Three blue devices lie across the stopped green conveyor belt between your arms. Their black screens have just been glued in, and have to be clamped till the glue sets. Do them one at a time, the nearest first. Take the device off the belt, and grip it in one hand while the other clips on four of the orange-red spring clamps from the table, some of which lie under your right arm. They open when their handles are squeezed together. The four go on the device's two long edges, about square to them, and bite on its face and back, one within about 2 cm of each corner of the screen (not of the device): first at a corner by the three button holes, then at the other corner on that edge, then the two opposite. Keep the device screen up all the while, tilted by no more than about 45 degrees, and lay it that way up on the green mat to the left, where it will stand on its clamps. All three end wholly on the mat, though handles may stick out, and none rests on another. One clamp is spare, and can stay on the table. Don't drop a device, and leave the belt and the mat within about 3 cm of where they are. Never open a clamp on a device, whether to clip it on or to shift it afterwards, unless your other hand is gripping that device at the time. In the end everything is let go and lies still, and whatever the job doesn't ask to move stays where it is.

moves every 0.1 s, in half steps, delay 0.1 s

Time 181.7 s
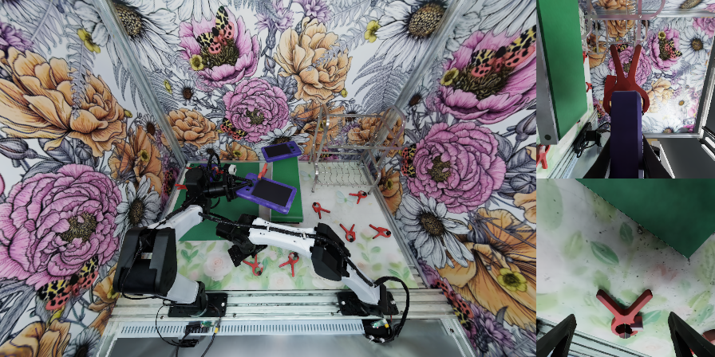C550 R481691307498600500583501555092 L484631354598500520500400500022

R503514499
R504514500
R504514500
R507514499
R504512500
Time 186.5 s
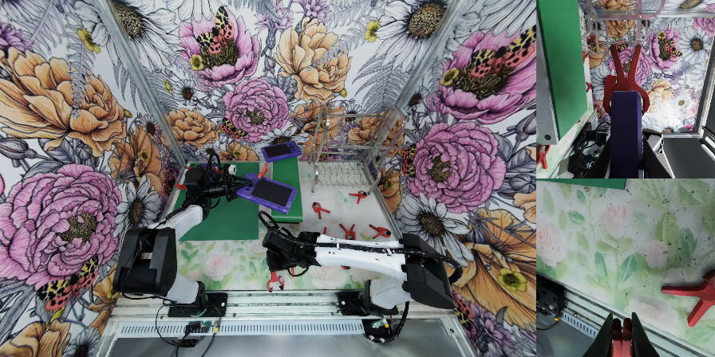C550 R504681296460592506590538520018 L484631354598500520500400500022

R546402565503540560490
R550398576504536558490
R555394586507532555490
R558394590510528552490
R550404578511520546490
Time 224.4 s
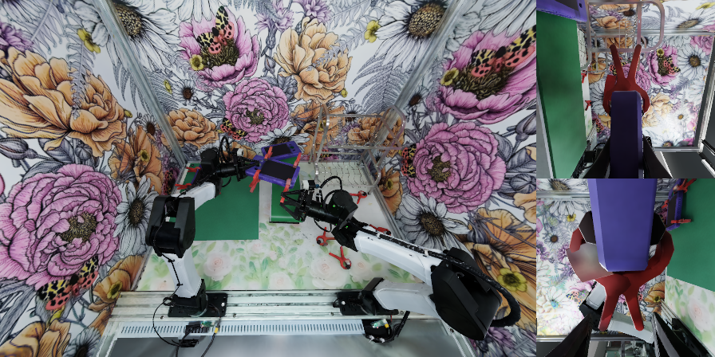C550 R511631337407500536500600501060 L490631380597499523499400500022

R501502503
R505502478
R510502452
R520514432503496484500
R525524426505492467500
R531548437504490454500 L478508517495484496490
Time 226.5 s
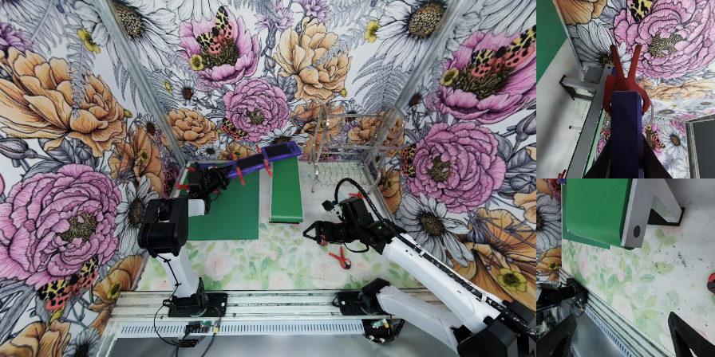C550 R542665316435574519576562518092 L457652394559503580482403517022

R565546484495482456500 L432508506500460515490
R568542483495482456500 L438504504503462519490
R574540484495480455500 L441504501503462523490
R561530489496486464500 L452494499505470519490
R565534486493482460500 L458496502503468523490
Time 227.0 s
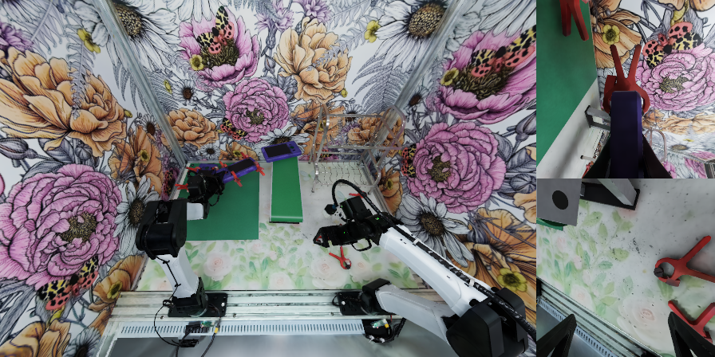C550 R555674316456589513588540526092 L445663395537518591486404524022

R570538484491480455500 L464498504502464527490
R575548486490478448500 L471498507500458530490
R577556487488476445500 L481498509499456532490
R573562487488474445500 L498490514504454532490
R569568486487472444500 L502482520506450533490
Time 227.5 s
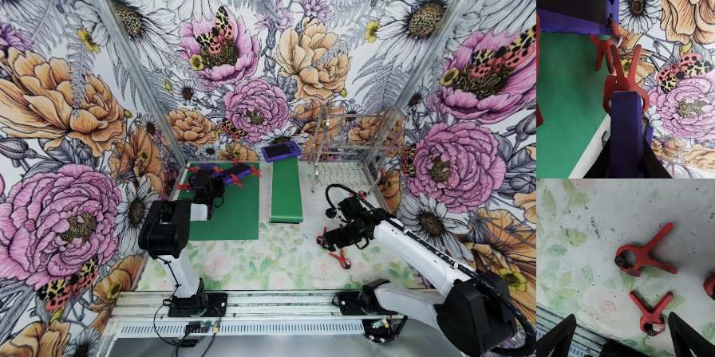C550 R566682316480598507592517536092 L442672396513530594496405531022

R552568485487480458500 L512476529512446529490
R534562486492488473500 L517478537514442528490
R518538488495494485500 L522492540518438523490
R510520491498496490500 L522502535521436518490
R507508490496498494500 L503494523519448510490
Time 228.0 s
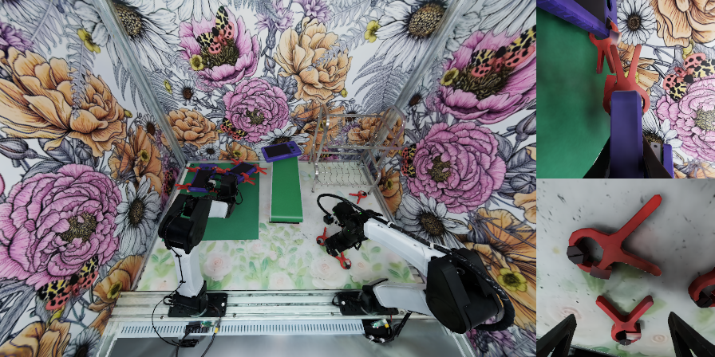C550 R573692315497600502590502544092 L453675401484531594507406532022

R506508485494498493500 L491490516524452504490
R506508481492498494500 L486482512528456501490
R507508479492498494500 L489488515527458498490
R507508479492498494500 L496494509525464498490
R505506483493500497500 L501490507523470497490
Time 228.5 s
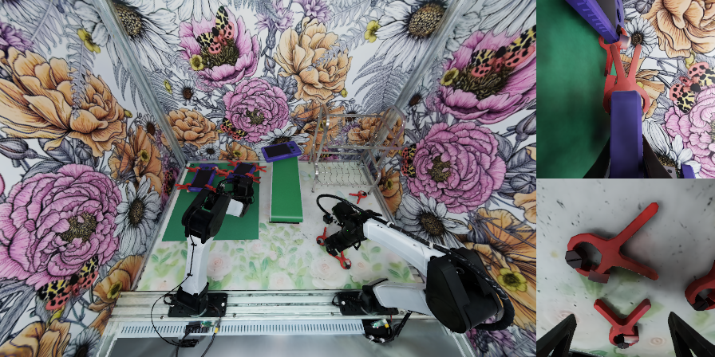C550 R573692316498600503589500545092 L457681404462525589507405529022

R503504488494500498500 L496488505519476497490
R503502493 L490490502517482496490
R502500496 L487494501514486497490
L488498502512490497490
L488502502512490497490
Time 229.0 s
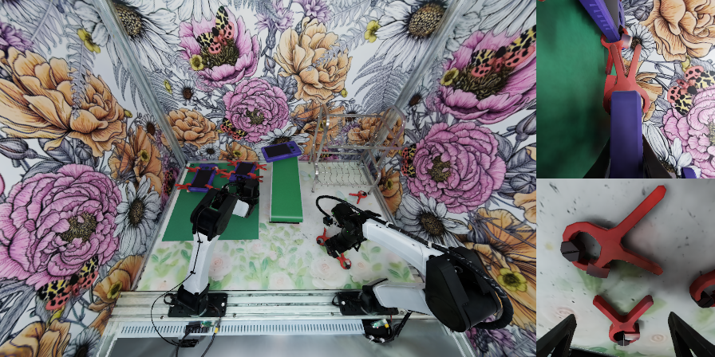C550 R574693314500600501589500545092 L459682404456520588505403525022

L488506502510490498490
L488504502510492498490
L489500500507492499490
L489500500504492500490
L489498500504492500490
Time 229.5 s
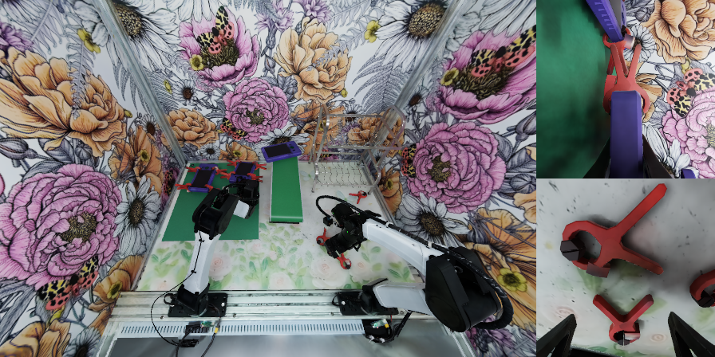C550 R574693314500600500589500545092 L459684404456519588504403523022

L489498500504492500490
L489498500504492500490
L489498500504492500490
L490498498504494500490
L492496499
L494496499
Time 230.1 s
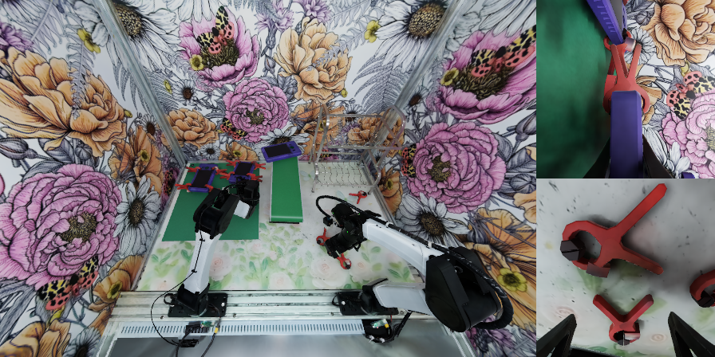C550 R574693314500600500589500545092 L458684404454518587503402521022

L497496501
L499496502
L501496503
L501496503
L501496503
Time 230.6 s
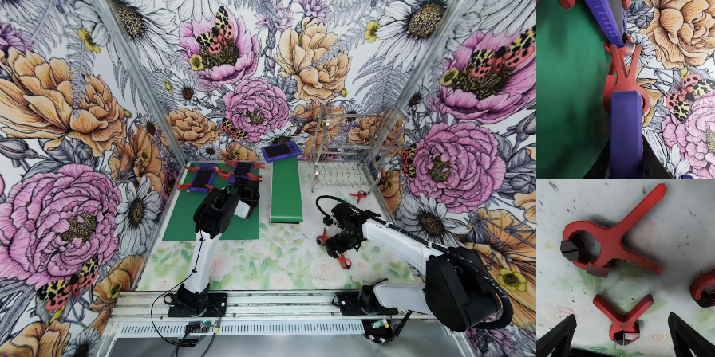C550 R574693314500600500589500545092 L457684404452517586503402521022

L501496503
hold
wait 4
L502504501500500496514
L500510500499500491509
L500514500498498488521
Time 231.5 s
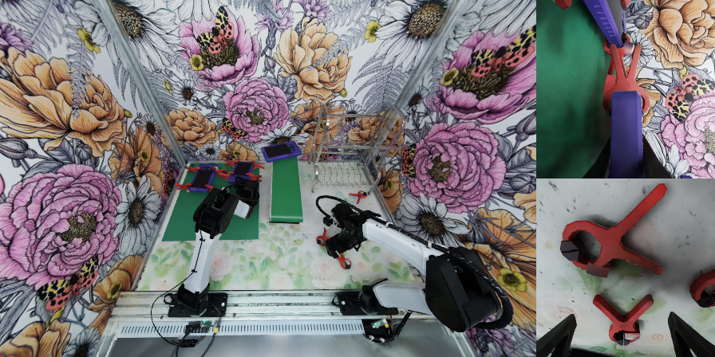C550 R574693314500600500589500545092 L457683404452516586502402520027

L499524497494498489512
L500532496491500490520
L500540496488500488513
L501544494485502489520
L501548494485502489515
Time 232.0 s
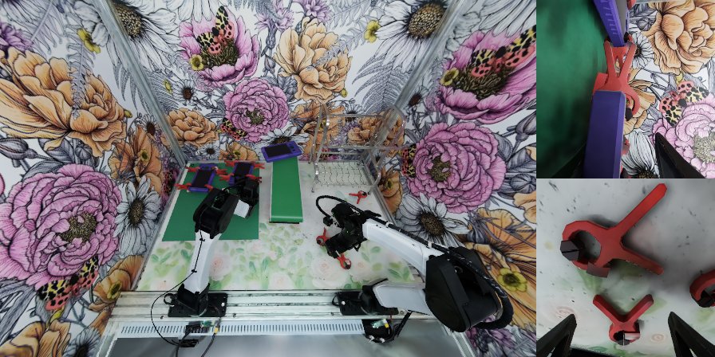C550 R574693314500600500589500545092 L457683405453516587492401514059

L499544493483502495508
L499542493483500499500
L499538482482502501500
L500536474484502502500
L502536453483502504500
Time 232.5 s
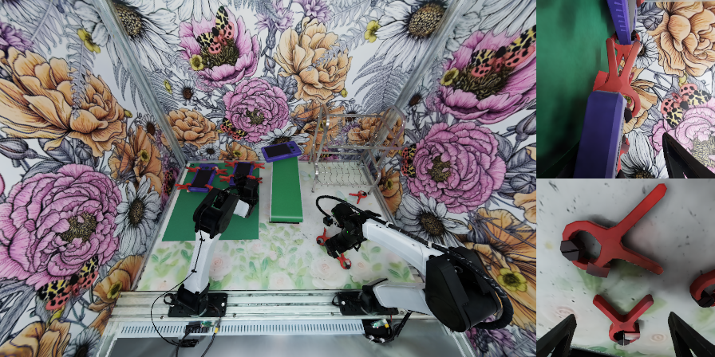C550 R574693314500600500589500545092 L457684405454518587487402514070

L507534433483502504500
L513522414485502505500
L516504405490500502500
L516504426490500502500
L514480445492514503500
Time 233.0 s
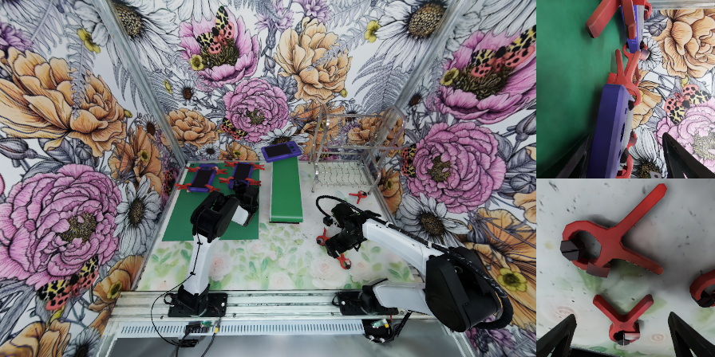C550 R574693314500600500589500545092 L458687395455521587487402517070

L517456459491530505500
L527440472492544508500
L542434494494554508500
L553456518493560512500
L560482528489562515500
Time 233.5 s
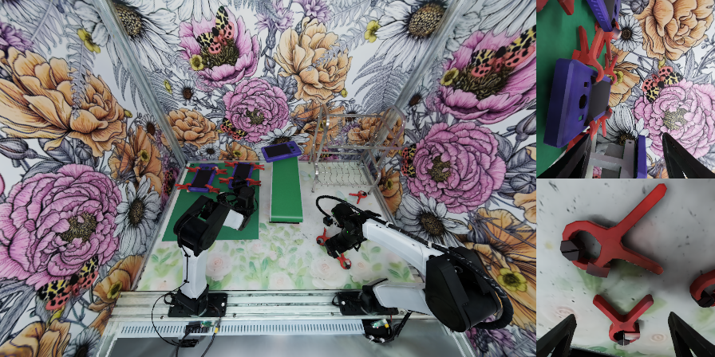C550 R574693314500600500589500545092 L463669391472513595486401510070

L566504539489564517500
L572504550493564517500
L577504554496566514500
L579518555496566516500
L578538551491566516500
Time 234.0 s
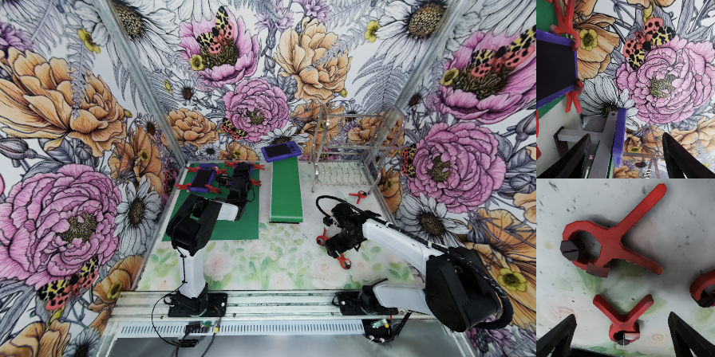C550 R574693314500600500589500545092 L471656402504503600491400504070

L577542548491566516500
L563550527487552514500
L559556521486548513500
L556562517485544515500
L553564524486544513500
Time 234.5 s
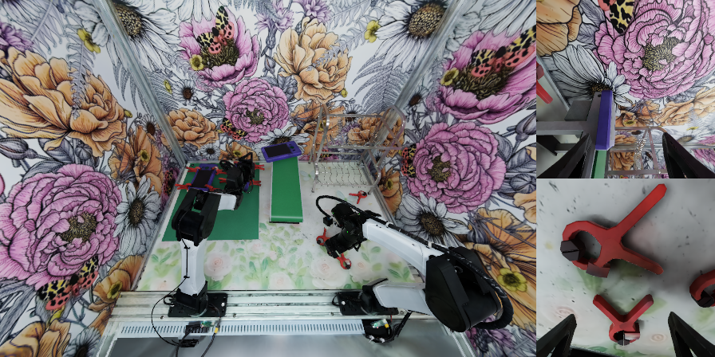C550 R574693314500600501589500545092 L481651412533495594495400496070

L539570515482532512500
L535572510480528511500
L534574508480526511500
L532570511480524511500
L528572512480522511500
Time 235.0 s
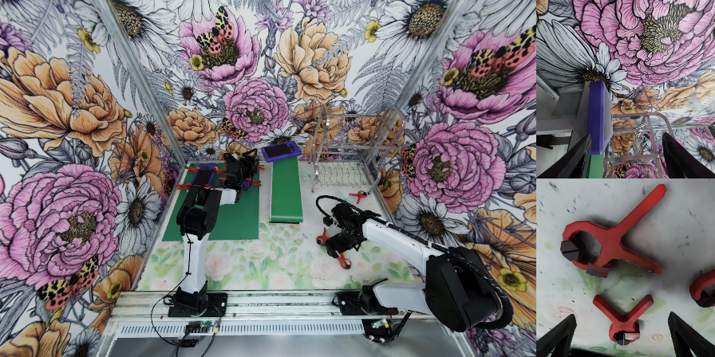C550 R574693314500600501589500545092 L486649416548491587496400492070

L525574508480520511500
L525574508480520511500
L524576510478520510500
L520576509478516510500
L518576503478512510500
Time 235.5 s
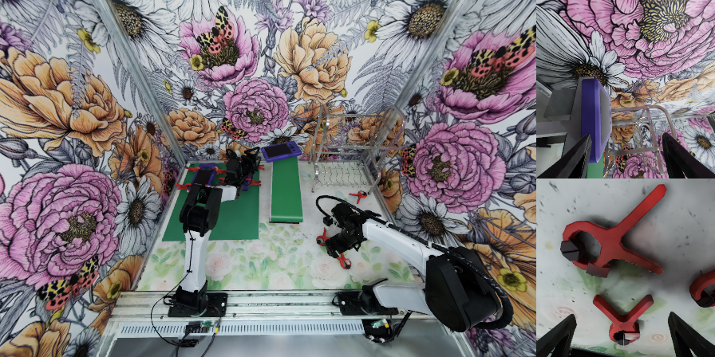C550 R574693314500600501589500545092 L489648419556490582496401490070

L513576499476510510500
L512576498476508510500
L511574500476506510500
L509574499477506508500
L506568501477504508500
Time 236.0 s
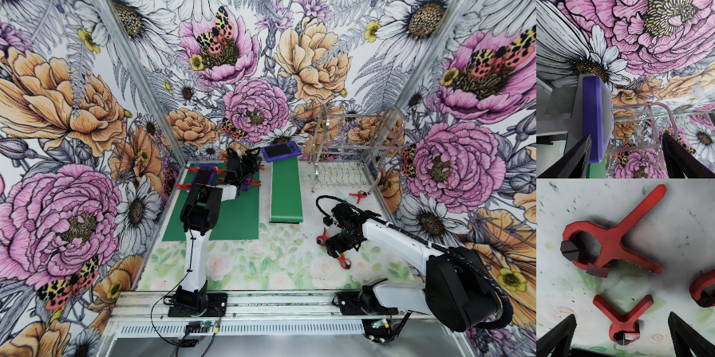C550 R574693314500600501589500545092 L490650419559492581497400491070

L504552500482502506500
L503530499488502503500
L501514498
L501506498
hold
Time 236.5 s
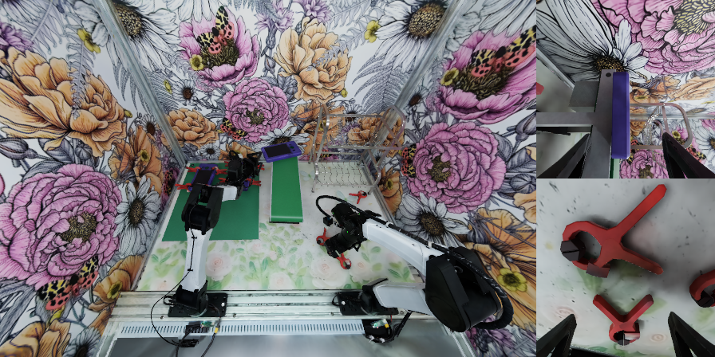C550 R574693314500600501589500545092 L491658419560500580500400500070

hold
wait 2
R500518500 L512504518503498499510
R501534503 L526508537503498499510
R503544499 L535506550503498499505
R502550494 L540506549
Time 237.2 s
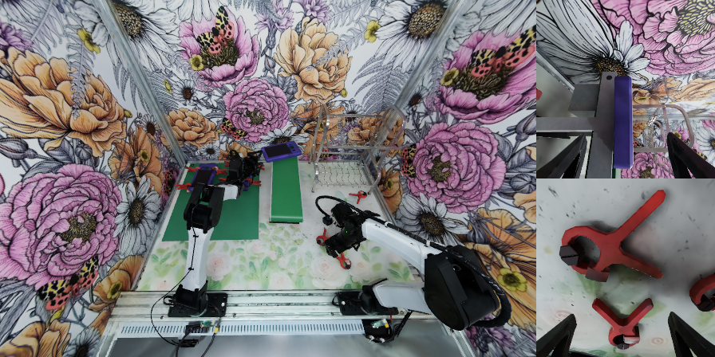C550 R574695315500600501589500545092 L492659423560500580500400499080

R501538494 L540500543
R502528496 L540498539
R502520496 L530502532497498501495
R503516493 L523506527496498500495
R503516488 L515510517
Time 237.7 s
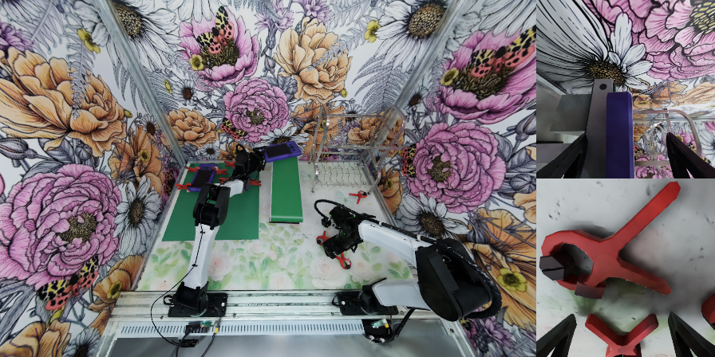C550 R574699316499600502589500545092 L498658431561498579500400498077

R505514487 L511510509
R505514487 L507506503
R504514484 L507502503
R504512486494502498460 L507500503500496500460
R503506493496502498460 L507500503500496500460
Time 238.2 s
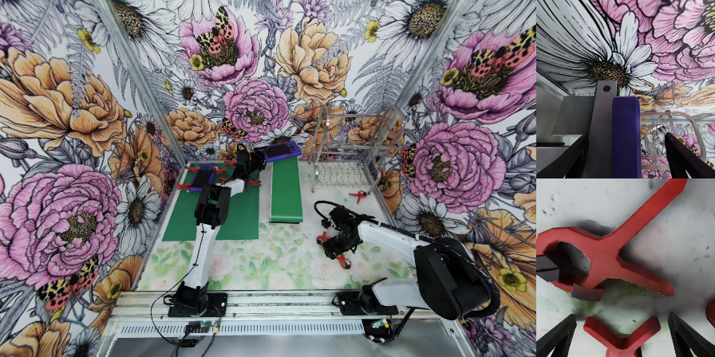C550 R574700315500600501589500545083 L498660432561500579500400500066

R501502498500502500460 L506498502500496500460
R501502498500502500460 L506500502500498500464
R499502497500500500460 L504500502500500500474
R501502498498502499473 L502500501500500500480
R499496497498500499483 L502500501501500498480
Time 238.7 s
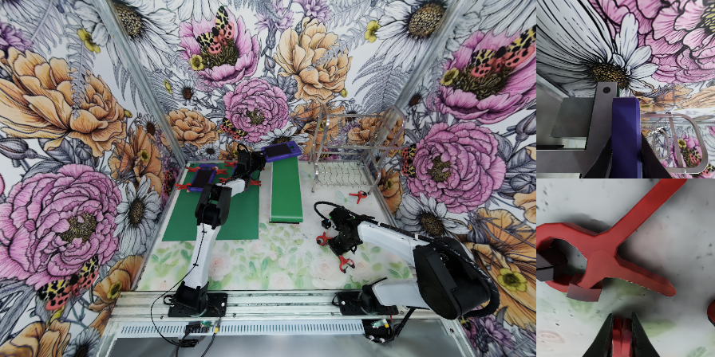C550 R574701315500600501589499545018 L499659432560500580501400500022

R499496497498500499483 L503500499500500500480
R501496498498502499483
R500474500 L503486499
R500454500 L503474499
R493434506510488502490 L503450499
R484418517524476506490 L501428498
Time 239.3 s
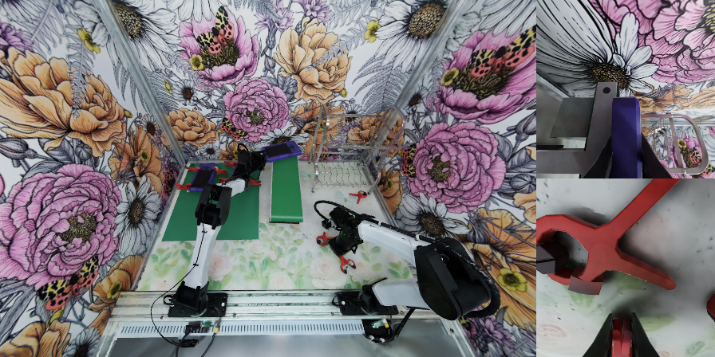C550 R575698314501600500589499545018 L499659433560501580501400501022

R478416517532464507490 L496410468503516499490
R474418515533458505490 L490392437504534500490
R474430515529458504490 L485386411507544499490
R475436518527462503490 L485382396512548498490
R474442520527466503490 L480380394517546496490
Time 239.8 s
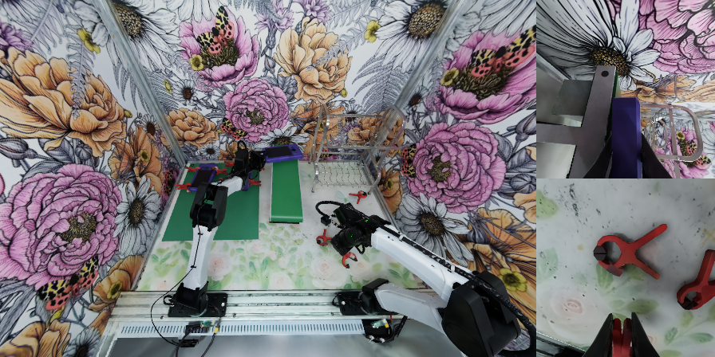C550 R571686316494599516579495561018 L499656426568507573502400508022

R472442521527468503490 L481382392518546494490
R471440522529468504490 L482382388519546495490
R468438525531468504490 L483384386522544494490
R475450522524476504490 L486392409522534494490
R472448525526476505490 L486396409524534495490
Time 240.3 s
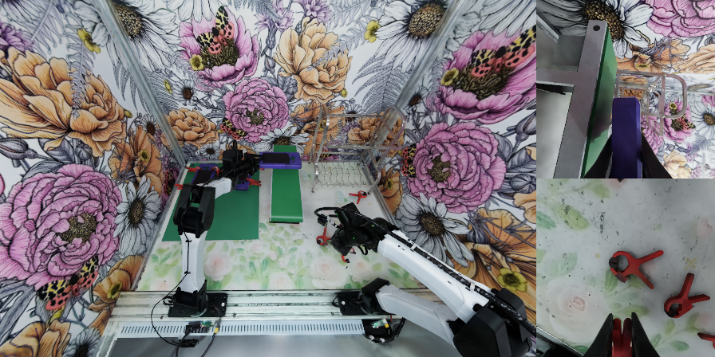C550 R567680317489596525568489572018 L496650411582508557503401511022

R466446529528476505490 L482400403522536494490
R458436532534472508490 L477404390519538495490
R464442533529478508490 L479408411521532496490
R463440532531478509490 L481406407522532494490
R458438532532476507490 L480412398521534496490
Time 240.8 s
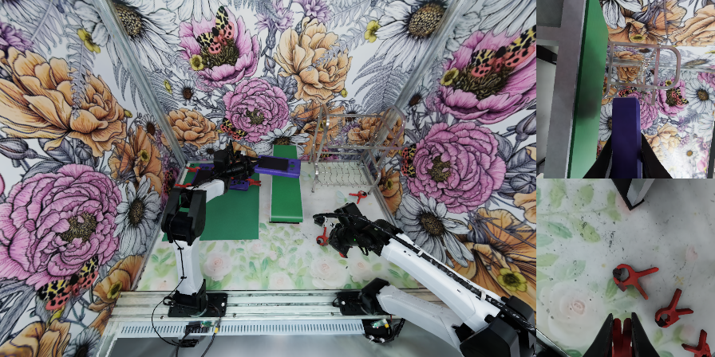C550 R562675319483593533557482580018 L494643396591505541502400509022

R449430533535472509490 L476420383517538496490
R458434532531478509490 L479422406517530496490
R451426534537474511490 L484430435517522496490
R440418533541468511490 L490444457514514497490
R426404532547460511490 L490456467512508498490
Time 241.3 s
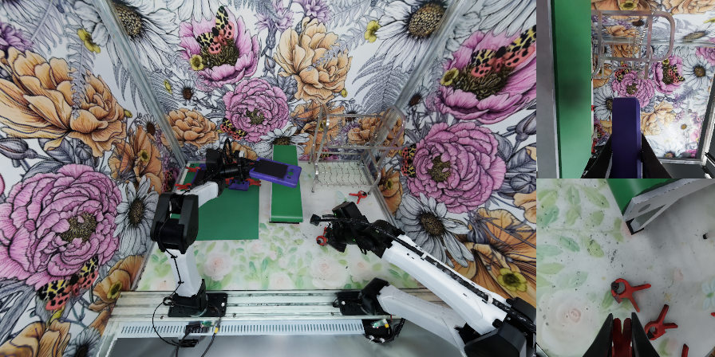C550 R556669321477589540545473585018 L492636384596502527501400504022

R419394533553458514490 L490458472510506498490
R418392530555460514490 L489460474510504498490
R419390527555460514490 L489458474510504498490
R419388522555462514490 L490460478510504498490
R419384518556462517490 L493468486509502499490
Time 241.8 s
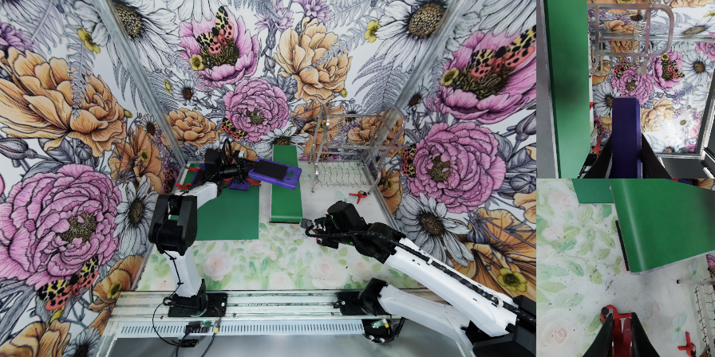C550 R544660323463579549525458587018 L492635382597502525501400504022

R416386514558462518490 L496484494
R417386512559462521490
R413386511559464521490 L500508504
R410388507560464523490 L500510504
R406396506559466521490 L500508504
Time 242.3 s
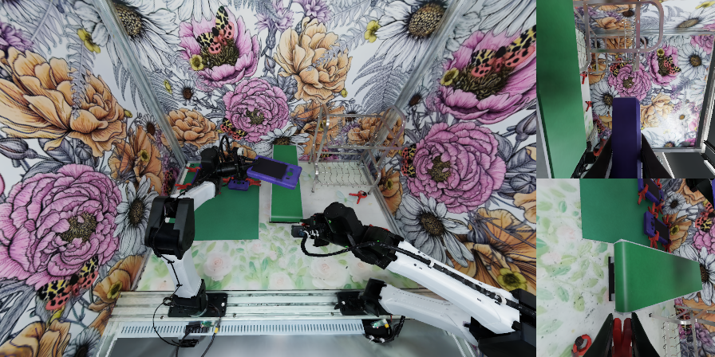C550 R528648323445562555505436577018 L491630380597500523500400498022

R403402504559466521490 L500510504
R403414502559468521490 L498508504
R402418500558468522490 L498508504
R406424501559468525490 L499506502
R405424503559468525490 L499506502
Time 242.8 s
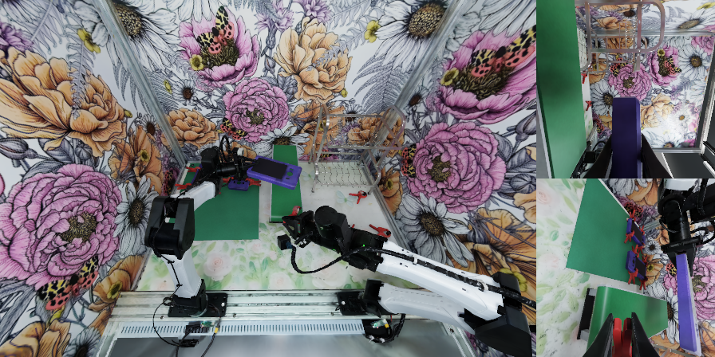C550 R513641321430546555493420559018 L491630380597500523500400500022

R413426506560468528490 L499504502
R417422506560466528490 L499504502
R434422513561466530490 L499504502
R445422518563466531490 L499504502
R467424512550474530490 L499504502
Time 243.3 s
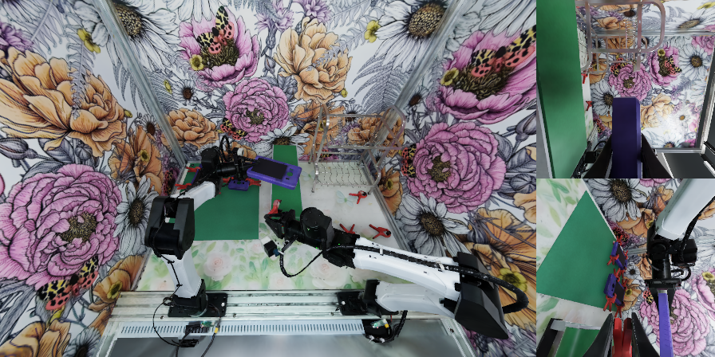C550 R496640324417527548488406531018 L491630380597501523501400499022

R480426516551476528490 L499504502
R486424512549478527490
R489432515548480525490
R497442512537484520490
R502444505527488518490
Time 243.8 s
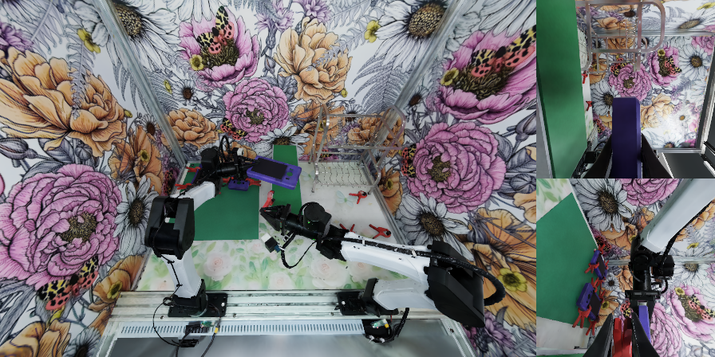C550 R493638329410511542493401510018 L490630380597501524501400499022

R507446503522492516490
R508452506516494513490
R511458509514496513490
R508460506512496512490
R504460502512496512490
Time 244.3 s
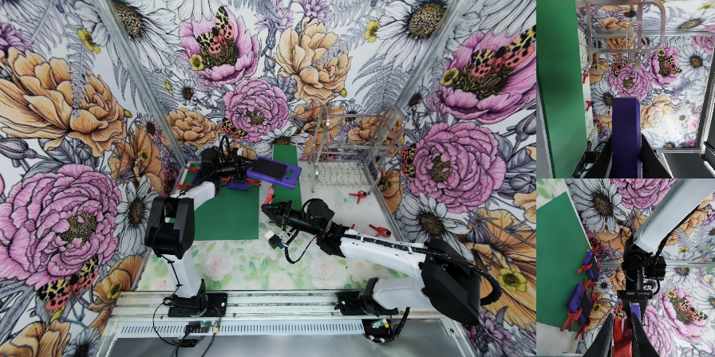C550 R495635331408506539495400505018 L490631380597501524501400500022

R502464496511496511490
R501464498511498511490
R503464499511500509490
R502464501511500509490
R502468501509500508490
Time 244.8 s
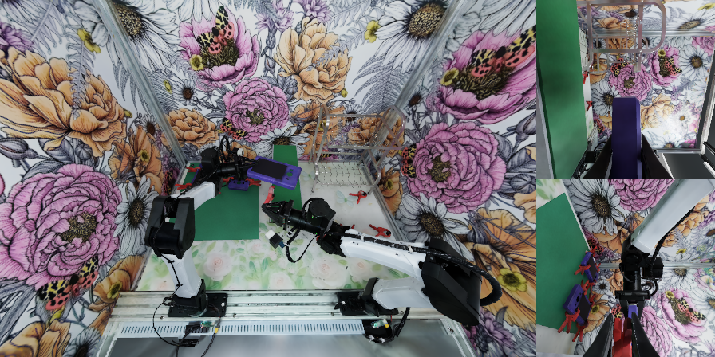C550 R495635331408505538496400504018 L490631380597501524501400500022

R502472501508500508490
R503478499506500507490
R501484498
R501488498
R500494500
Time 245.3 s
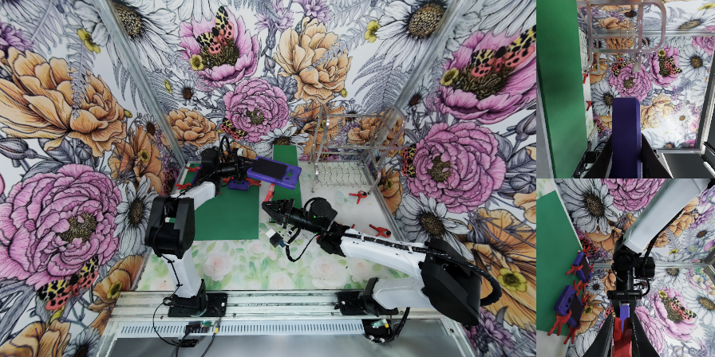C550 R495632331407500538500400500018 L490631380597501524501400500022

R500496500
R500496500
R500496500
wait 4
R509500508500498500490
R519500517498494499490
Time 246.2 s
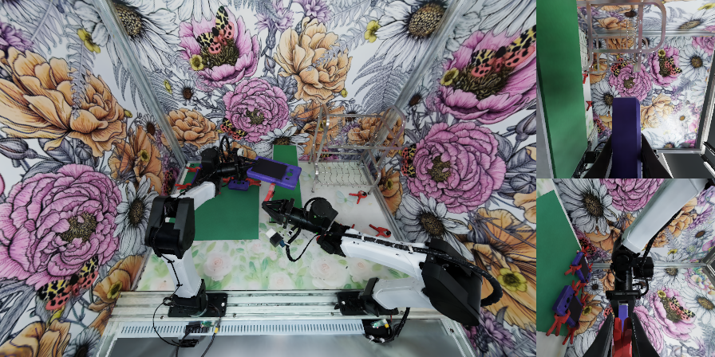C550 R495631331407500538500400500018 L490631380597501524501400500022

R528500521500492500490
R529500519500488500490
R528500512500484500490
R529500508498482499490
R526500505500482500490
